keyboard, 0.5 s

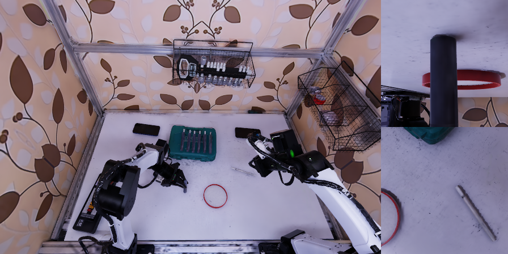R 263 680 386, -33 83 46, 81 0 59, 19. L -5 835 359, 71 65 -25, 32 1 95, 13. Camera 909, 2 77 63, 100 -3 0

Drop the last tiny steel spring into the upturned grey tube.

R> a19 f22 s8 k3 q3 l3 x1 L> a2 r28 w9 i10 e2 x13
